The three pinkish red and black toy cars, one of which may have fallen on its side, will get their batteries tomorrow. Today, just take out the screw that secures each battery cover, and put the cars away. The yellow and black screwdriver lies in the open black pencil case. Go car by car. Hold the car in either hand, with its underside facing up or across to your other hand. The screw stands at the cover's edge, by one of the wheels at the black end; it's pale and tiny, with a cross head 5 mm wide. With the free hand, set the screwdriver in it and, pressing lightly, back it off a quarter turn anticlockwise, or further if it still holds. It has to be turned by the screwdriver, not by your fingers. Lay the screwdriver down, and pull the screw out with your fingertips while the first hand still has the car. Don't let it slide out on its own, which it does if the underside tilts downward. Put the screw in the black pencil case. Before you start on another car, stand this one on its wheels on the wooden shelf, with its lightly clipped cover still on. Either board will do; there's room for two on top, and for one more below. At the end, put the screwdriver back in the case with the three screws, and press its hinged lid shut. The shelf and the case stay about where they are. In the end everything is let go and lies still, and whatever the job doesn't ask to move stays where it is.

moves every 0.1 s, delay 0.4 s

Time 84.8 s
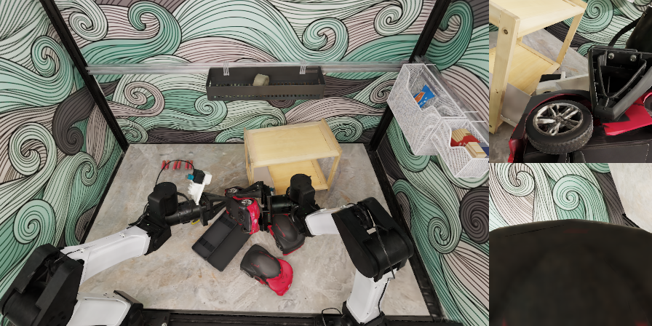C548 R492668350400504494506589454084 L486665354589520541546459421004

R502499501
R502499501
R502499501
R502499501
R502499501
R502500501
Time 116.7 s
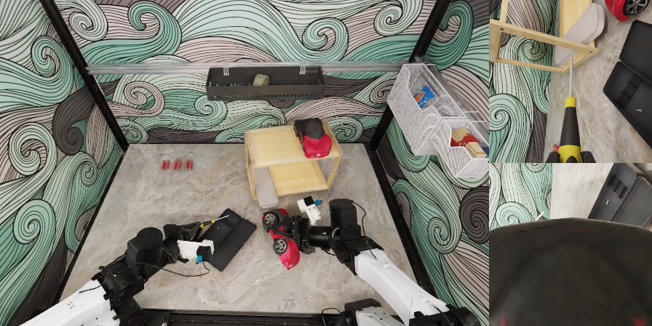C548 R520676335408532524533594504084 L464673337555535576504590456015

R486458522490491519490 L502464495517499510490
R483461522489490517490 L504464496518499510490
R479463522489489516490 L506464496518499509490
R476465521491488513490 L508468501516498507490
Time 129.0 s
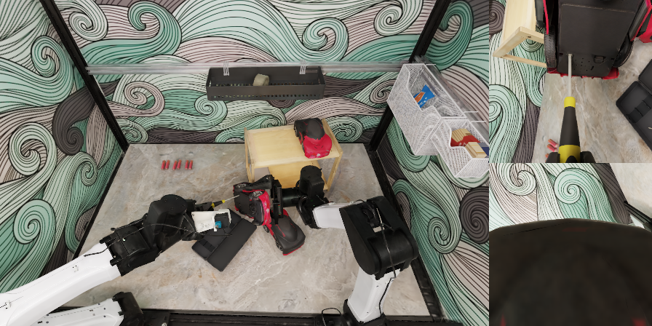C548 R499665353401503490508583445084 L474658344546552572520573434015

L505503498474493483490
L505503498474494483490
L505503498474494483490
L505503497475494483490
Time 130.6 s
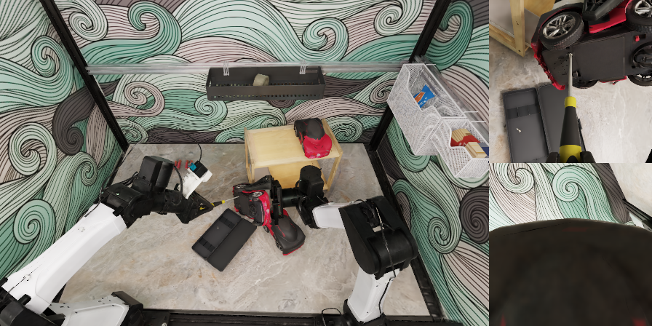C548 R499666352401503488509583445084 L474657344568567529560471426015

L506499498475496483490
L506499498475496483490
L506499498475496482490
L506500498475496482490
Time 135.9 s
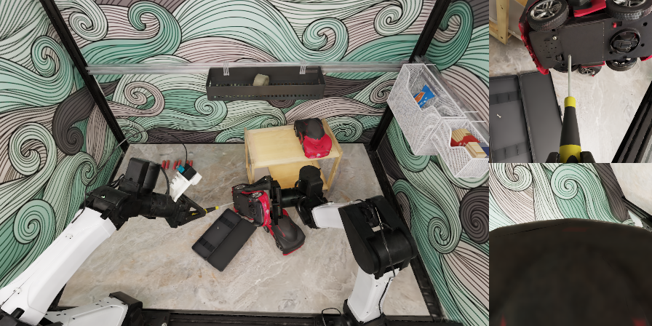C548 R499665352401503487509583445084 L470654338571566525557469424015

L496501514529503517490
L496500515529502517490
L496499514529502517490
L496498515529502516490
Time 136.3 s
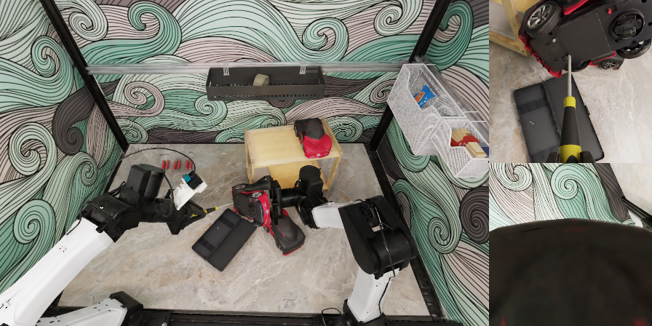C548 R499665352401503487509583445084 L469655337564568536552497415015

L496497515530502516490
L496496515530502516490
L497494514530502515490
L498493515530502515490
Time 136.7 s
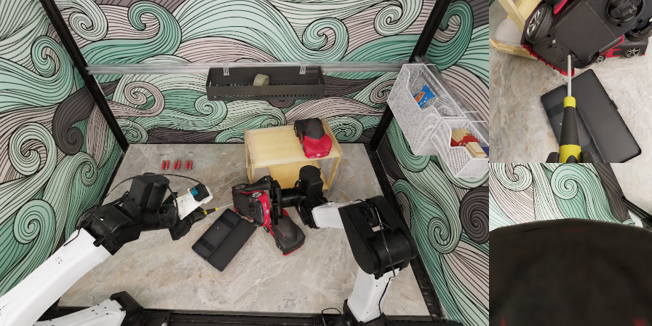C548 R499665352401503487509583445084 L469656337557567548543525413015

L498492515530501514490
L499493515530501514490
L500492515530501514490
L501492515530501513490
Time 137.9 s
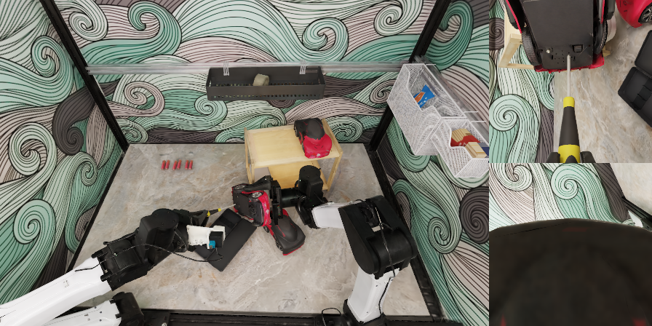C548 R499665352401503487509583445084 L471661340548543577496588453015

L500481508516498501490
L500482507511497497490
L499486505507496496490
L498491505505496496490
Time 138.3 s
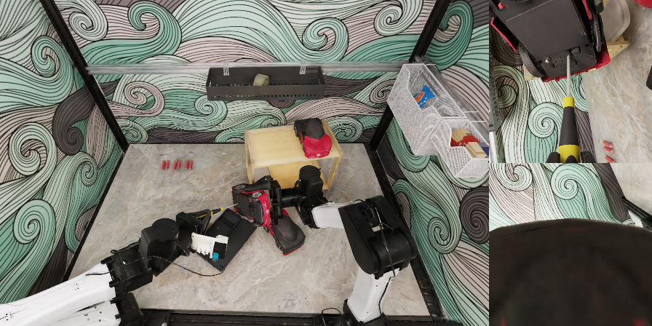C548 R499665352401503487509583445084 L472662341549531582480595476015

L498493504504496497490
L498495503503496497490
L499497502501497498490
L499499502
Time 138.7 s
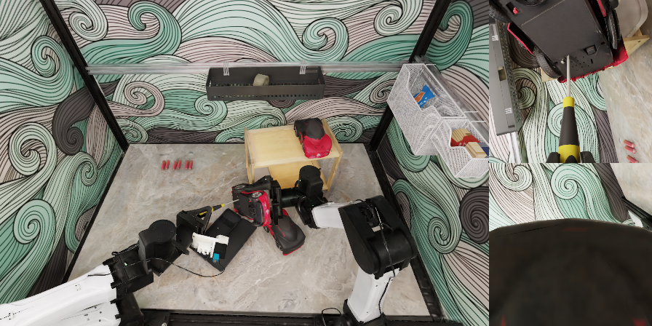C548 R499665352401503487509583445084 L473659342549525583480597483015

hold
hold
hold
hold
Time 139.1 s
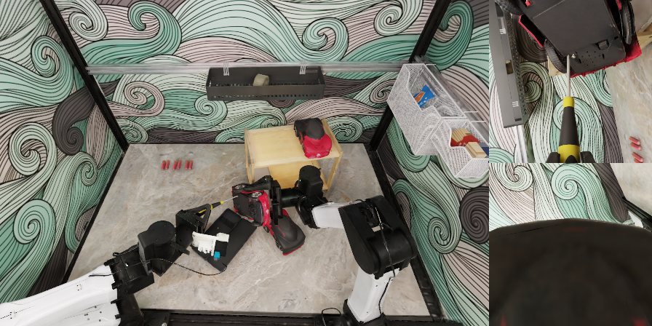C548 R499665352401503487509583445084 L472658343547521585482597485015

L496498496
L491496493
L484494489
L479494486
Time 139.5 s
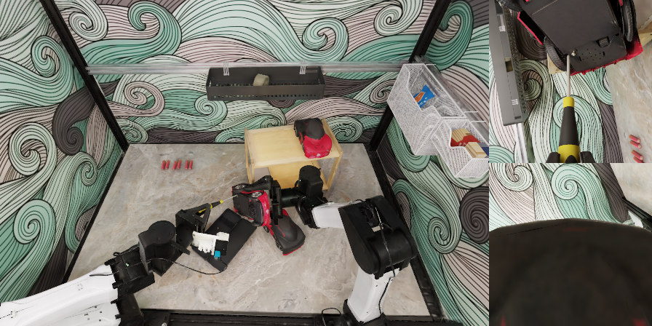C548 R499665352401503487509583445084 L472658343547521586483597485015

L473505494492500498490
L469516503485500495490
L470528513478500492490
L479533514475502489490
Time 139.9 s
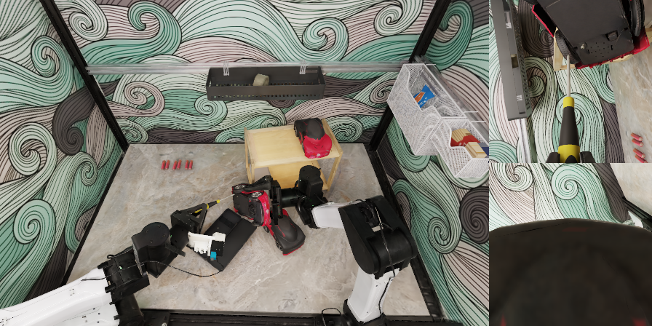C548 R499665352401503487509583445084 L469654341547518586486598487015

L495537514474506486490
L505536515475507483490
L512534516476506482490
L514529518479505480490
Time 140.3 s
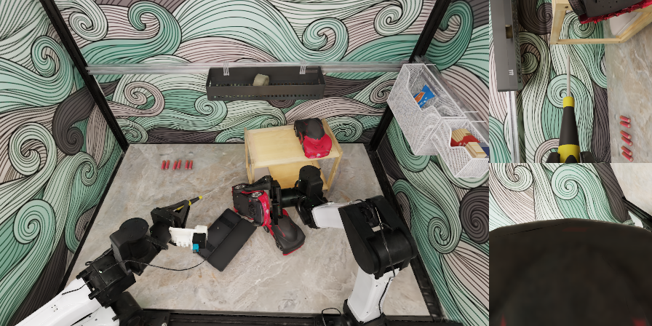C548 R499665352401503487509583445084 L456655345541523588495597477015

L515523520481503479490
L514520522482501479490
L515516523483501479490
L515512526484500479490
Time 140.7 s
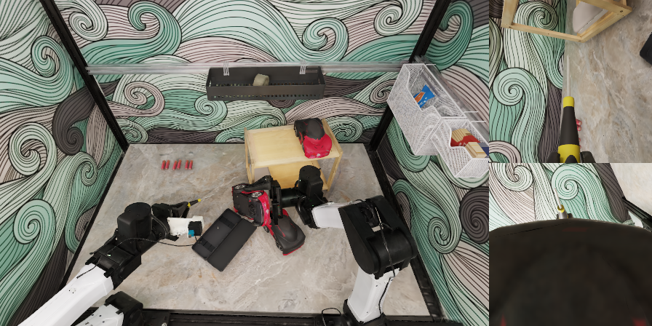C548 R499665352401503487509583445084 L454669352544541580507587451015

L515509529484500479490
L514508530485499479490
L514509530484499479490
L513512528484499479490
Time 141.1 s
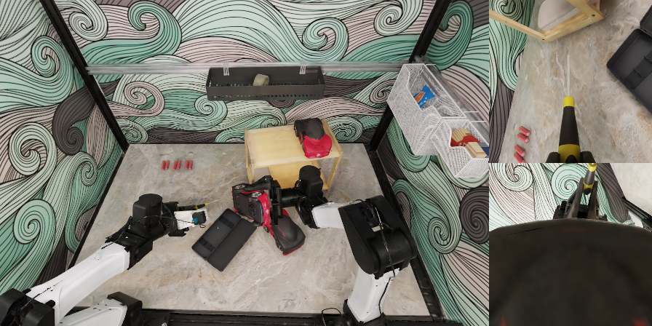C548 R499665352401503487509583445084 L457685359550554568524567429015

L513514528483499479490
L513515528483499479490
L512517527482499479490
L512518526481499480490
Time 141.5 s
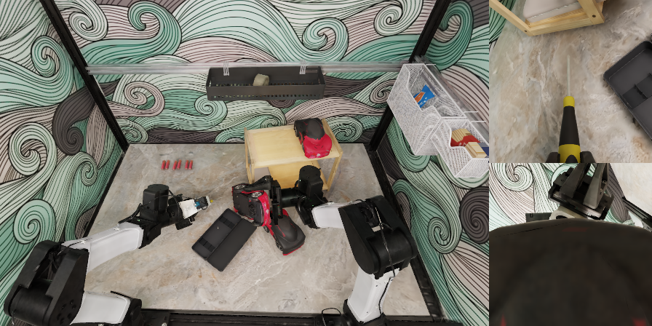C548 R499665352401503487509583445084 L459693368556558560537547420015

L511520522481500480490
L510523519481500480490
L508522511486501484490
L506520505492501489490
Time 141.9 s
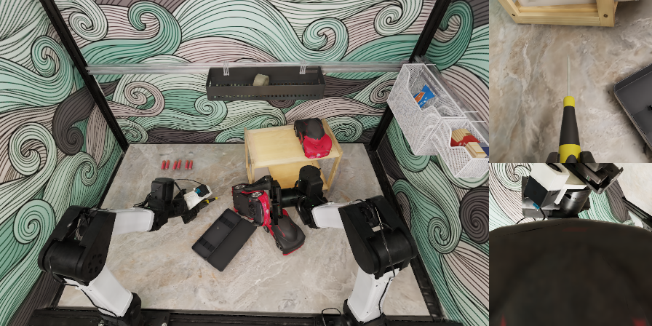C548 R499665352401503487509583445084 L461701375562559552547526415015

L505513501497502493490
L504509502500503495490
L502507500500503496490
L501505498499503497490
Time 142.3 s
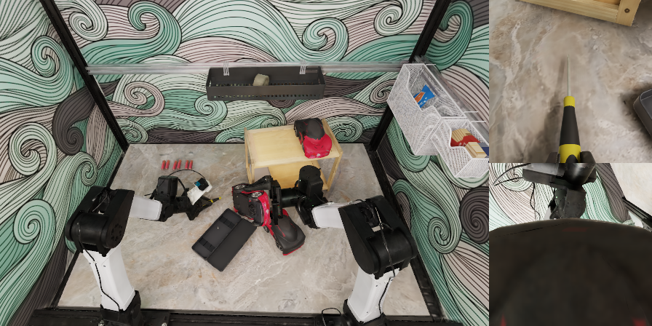C548 R499665352401503487509583445084 L463712381569558543553501415015

L500504497498502498515
L500504496497502498515
L500504496497502498513
L500504496497502498500
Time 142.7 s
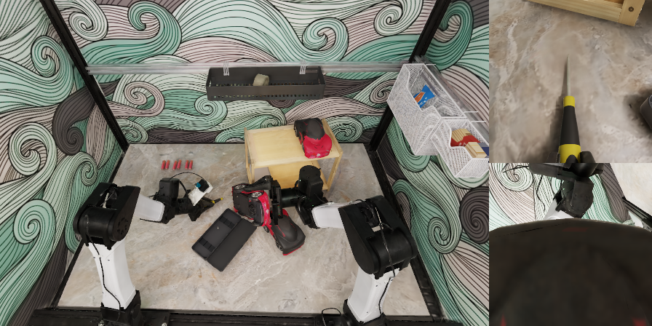C548 R499665352401503487509583445084 L464713382571555544552502415015

L500504496498502499500
L500502497
L495485491497500497500
L490468484496498495500
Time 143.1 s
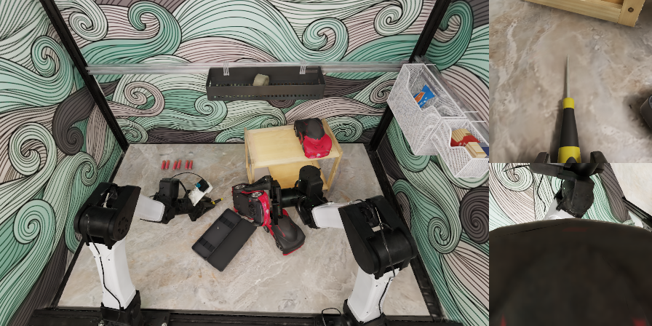C548 R499665352401503487509583445084 L464713382571555544552501415028

L497451474495496490500
L508438467495494486500
L520439462493493483500
L526445459490493483500
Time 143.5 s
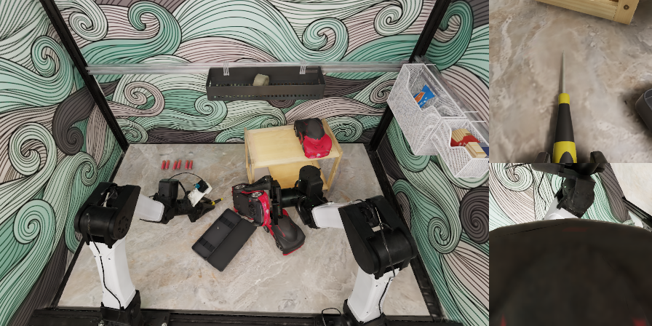C548 R499665352401503487509583445084 L464713380573555542552497414028

L529448459489492482489
L528448462489491482489
L524448464489489482493
L523448467489487483500
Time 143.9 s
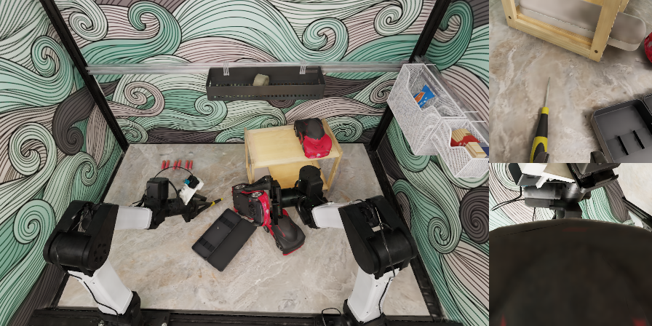C548 R499665352401503487509583445084 L466693370577546545556485418028

L523450469489486483500
L524453471488485484500
L518472485489487488500
L511489498490488492500
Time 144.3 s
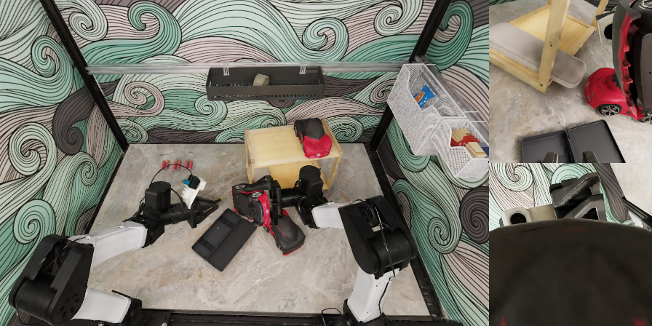C548 R499665352401503487509583445084 L476676357583534545555469422018

L505499509493489496500
L504497512497490497500
L506491510501493497500
L508485509503494496500
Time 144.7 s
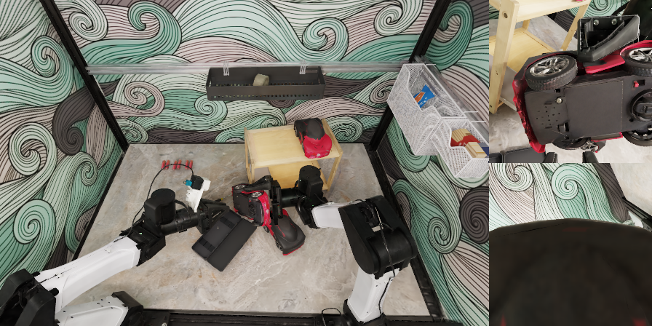C548 R499665352401503487509583445084 L485664347585527545553456427018

L509482510504495495500
L508479509505495495500
L505479508506496496500
L503480507506496496500
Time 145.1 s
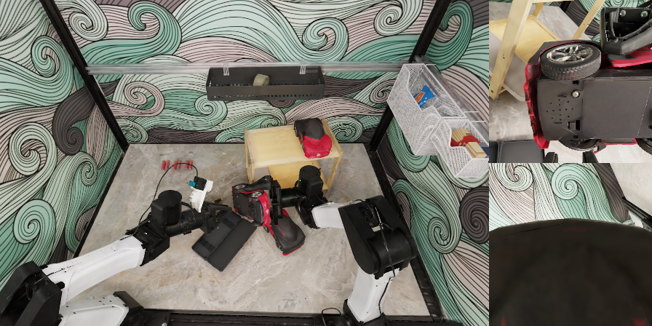C548 R499665352401503487509583445084 L486669349582532548558449436018

L502481507506496497500
L502481507506496497500
L502482506506497497500
L501484505506497497500
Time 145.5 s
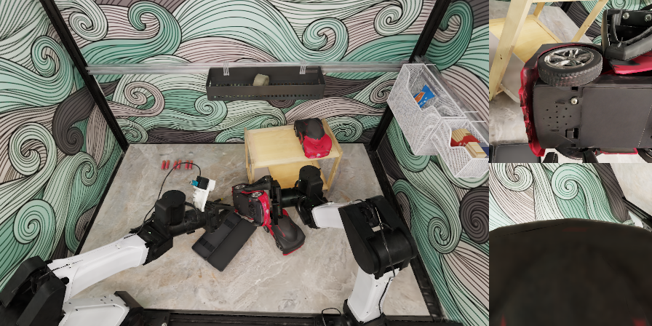C548 R499665352401503487509583445084 L488668350582531549558448437018

L500489503504498498500
L500493501
L500496500
L500496500
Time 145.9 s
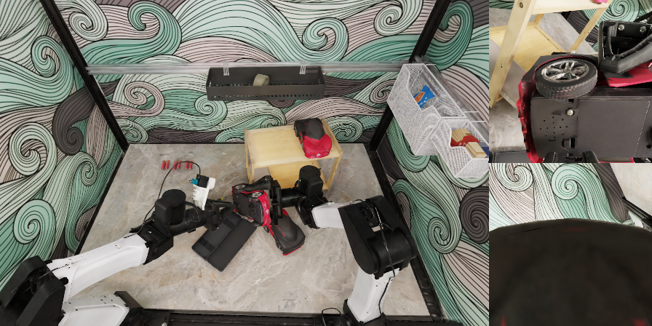C548 R499665352401503487509583445084 L488666351581529551558449436018

L500497499
hold
hold
hold
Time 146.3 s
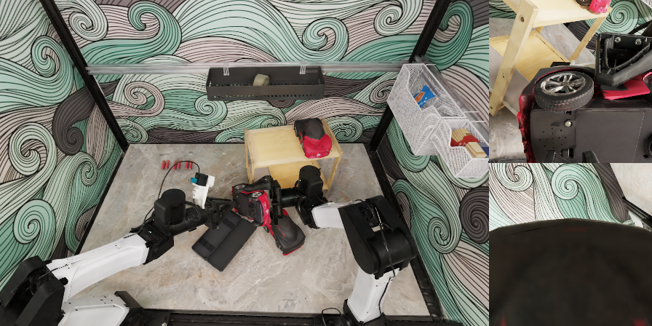C548 R499665352401503487509583445084 L488664352580527553559450436018

L500502499
hold
L500502499
hold
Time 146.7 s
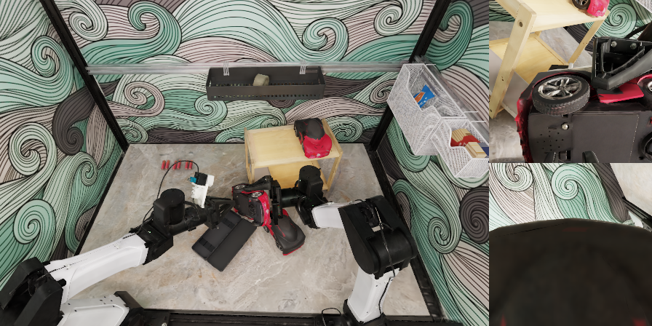C548 R499665352401503487509583445084 L488663352581526553559450436018

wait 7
L499501502
L497500504500499500500
L498500503
L499500502
L499500502
L499500502
L499500502
L499500502
L499500502
hold
hold
hold
hold
hold
hold
L501499501
L500499502
hold
hold
hold
hold
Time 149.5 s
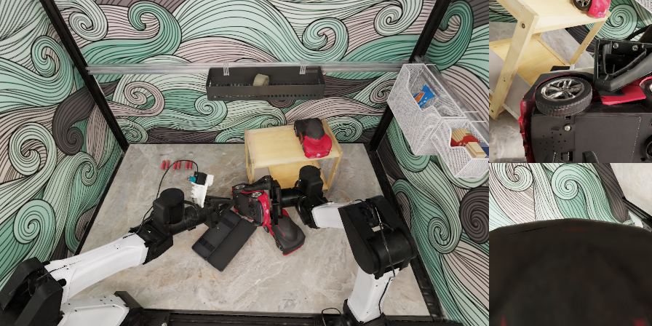C548 R499665352401503487509583445084 L488663352580526554559450436018

R497500496500498500490
R493500493
R492500491500497500490
R491500490500496500490
R491500490500496500490
R492500491500497500490
R494500493
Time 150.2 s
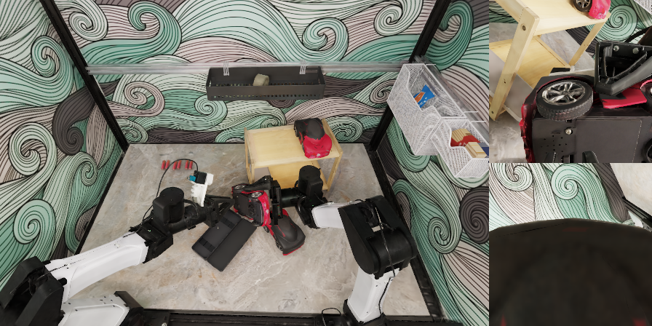C548 R498665351401503486510583445084 L488663352580526554558450436018

R496500495
R498500497
R499500497
R499500497
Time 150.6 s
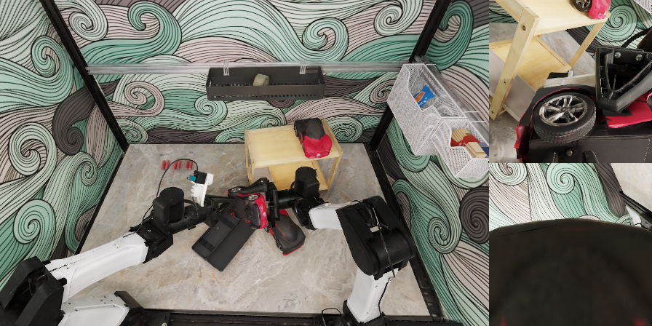C548 R496665349401503483512583446084 L488663352580526554558450436018

R499500497 L500501500500500500483
R499500498 L500500500500500500483
L500500500500500500495
hold
hold
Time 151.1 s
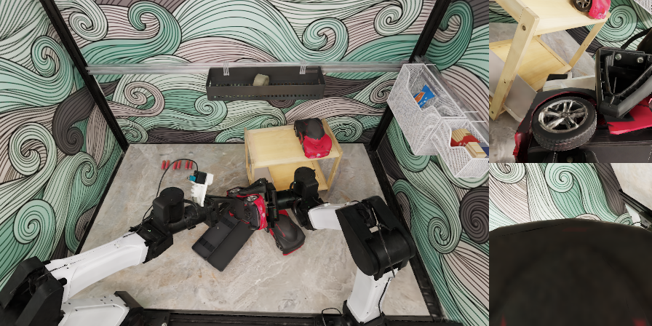C548 R495665349402503483512583446084 L488663352580526554559450436012

hold
L498500498
L497500496
L497500496
L497500496
L497500496
L497500496
L497500497
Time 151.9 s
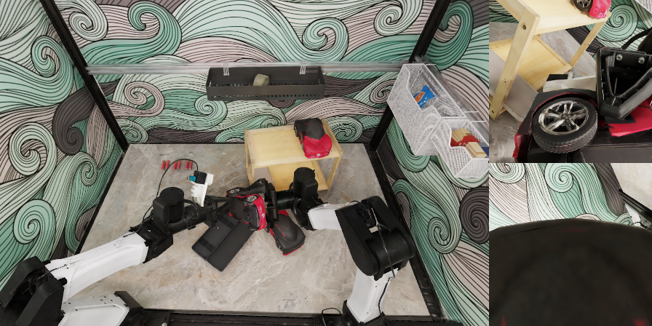C548 R495666348402503483512583446084 L488663352580526554559450436003

L498501498
L500501498
hold
hold
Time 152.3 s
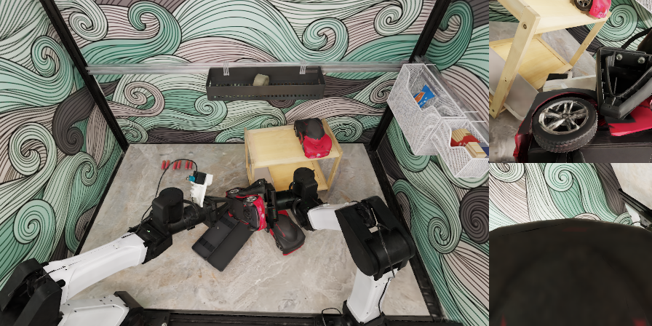C548 R495665348402503482512583446084 L487663352580526554559450436003

hold
L500501499501499500498
L499500499
L497500499
L496500499
L496500499
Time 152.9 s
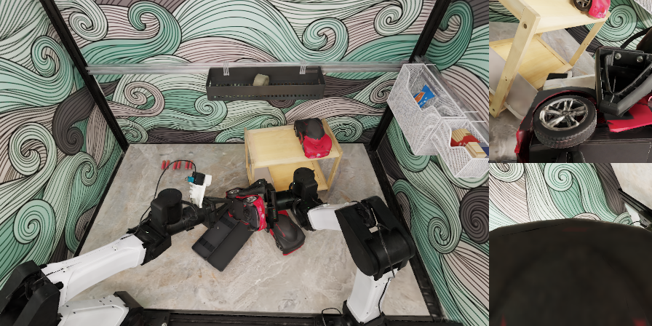C548 R495665348402503482512583446084 L487663352580526554559450436003

L497500499501499500498
hold
L499502500
hold
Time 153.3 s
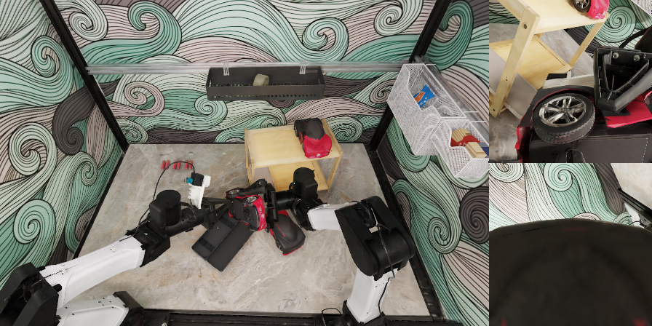C548 R495666348402503482512583446084 L486662351580525554558450436003

L500499502
L499499502
L499499502
hold
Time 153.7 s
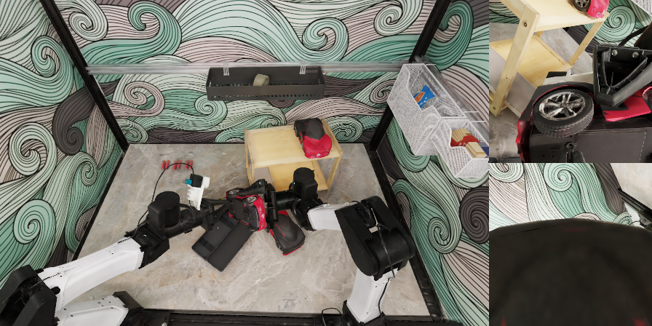C548 R495666348402503482512583446084 L486663350580525554558450436003

L497498499
L494497497501499499498
R500492496505502499490 L489496494502498498498
R500486493510505497490 L485498491502497498498
R501477491517508495490 L485503494501498502498
R502475490520509494490 L486507497500500506498
R504479497521510491490 L488513499498501510498
R507481505521510489490 L488519498496502513498
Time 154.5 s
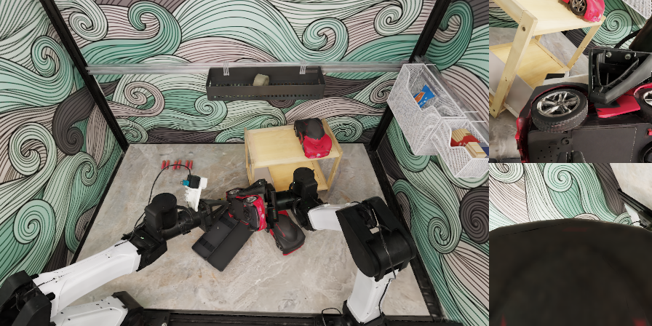C548 R495665348401504484512584447084 L484661349581522555558451435003

R510481513521510487490 L492520498496504514498
R514480515522509486490 L494519500497504513498
R516481516521508484490 L497518502497505513498
R519482517520508483490 L499520504497505513498
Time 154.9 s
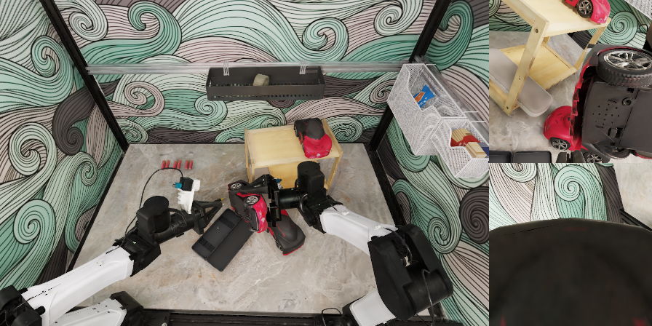C548 R497654345401510494512593465084 L479662348578524557561454436003

R520482517519506481490 L499521506497505513498
R520482517519505480490 L499521507497505513498
R521482518517505478490 L499520507497504513498
R521487520515504477490 L500519507497504512498
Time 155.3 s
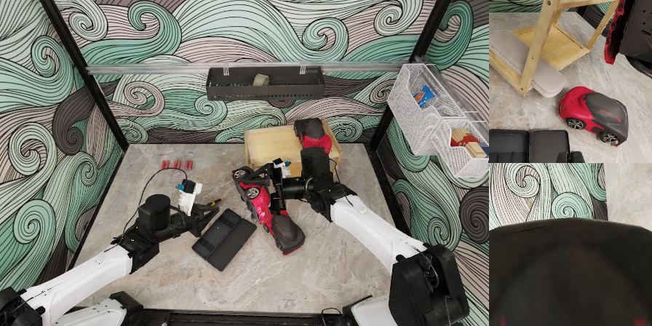C548 R500645349403523508521597485084 L477668348576535555565461435003

R521495524512505475490 L499519507498504512498
R522501527509505473490 L498520508498504513498
R522504529507506473490 L497520509498503513498
R523504530507506473490 L497520510498503513498
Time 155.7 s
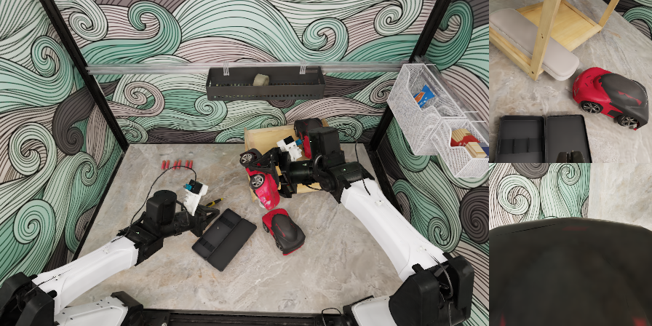C548 R507633355410538523540591507084 L477676350572547551567468434003

R524506532506506473490 L497521510498502513498
R524508534506507472490 L496521510497502513498
R524511537506507472490 L496521509497502513498
R524514538505507472490 L496521509497502513498
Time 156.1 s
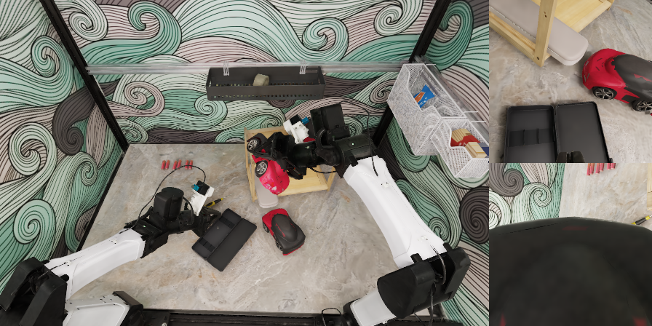C548 R512629363422553533559579513084 L477681352569554548568473432003

R522518541505507472490 L496522508498502514498
R521519543505507472490 L497523507497502514498
R517524545506506472490 L497523506497503513498
R512527545506504473490 L497522506497503513498
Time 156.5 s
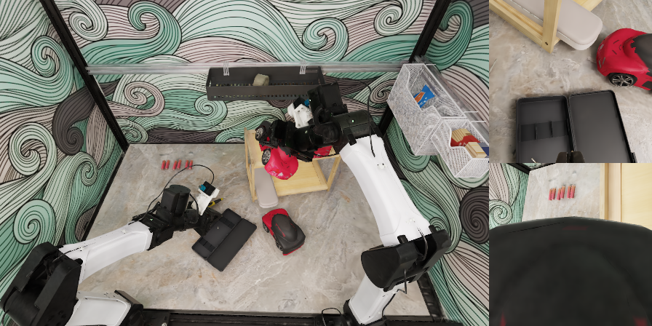C548 R518627373440567544578560515084 L476688354564563545569480430003

R507525534504502479490 L498517503497503510498
R502527533503501480490 L499515502497502510498
R499529533504501480490 L500516501497502510498
R495527532505500482490 L501515501497502509498
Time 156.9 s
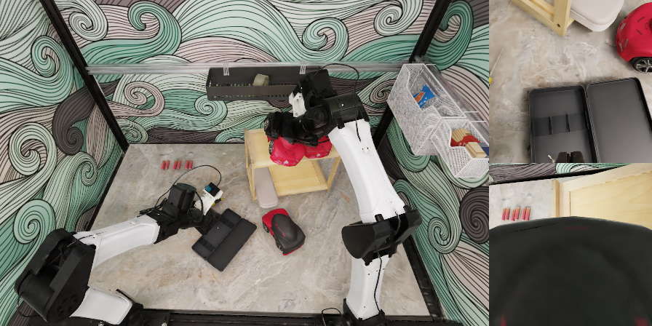C548 R525630388465576554593534513084 L475695357555571543570488429003

R493534532504500483490 L499518501497502509498
R492531533505500485490 L499517500497502509498
R492527534506500487490 L499516500497502508498
R492521528505500490490 L500512500497502506498
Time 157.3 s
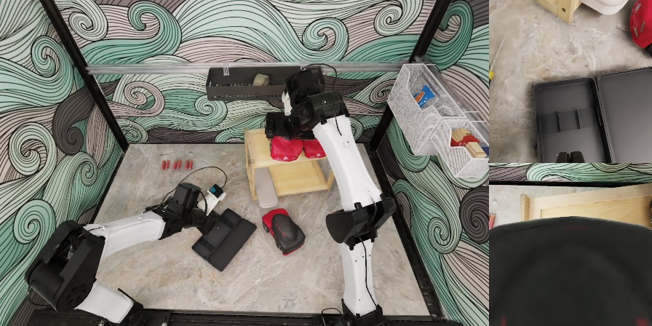C548 R525637396479580556598516514084 L475699358550576542569493428003

R493518525504500494490 L500512500497502505498
R494514521504500497490 L501512499497501505498
R494513519504500499490 L501513499497501504498
R494515518503500499490 L502511499498501504498
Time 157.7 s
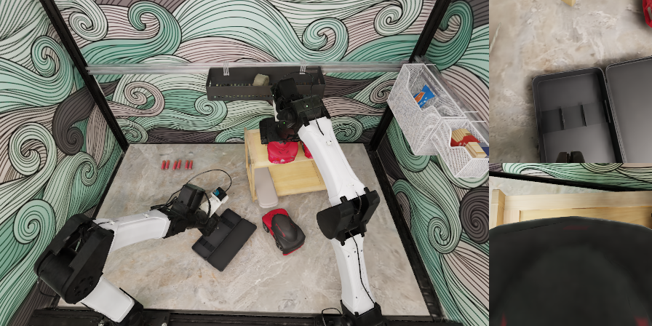C548 R523646402489581557599503515084 L474703359546579541569497427003

R495513514 L502508500498501503498
R496507513504501500490 L502509500499501502498
R497508513504501500490 L502510500499501502498
R497508511503501500490 L502513500498501503498
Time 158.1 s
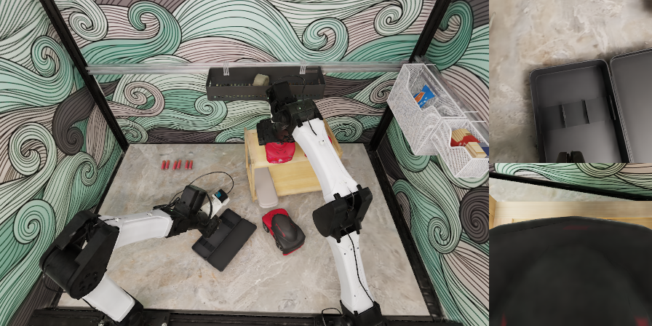C548 R522651406491581557599500516084 L474706358544581539569498427003

R498500510505501501490 L501515498498501503498
R498497508504501501490 L500514497497501503498
R499496506504501501490 L500511497498501503498
R499496504 L500509496497501502498
